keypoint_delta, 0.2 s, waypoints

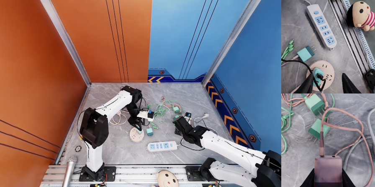R 274 725 304, 16 82 56, 95 4 -32, 39. L 4 643 284, 41 79 -46, -39 -31 -87, 50. Camera 793, 0 76 65, 100 0 0

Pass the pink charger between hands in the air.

R486491465523465527450464558 L531494477545455485517488489
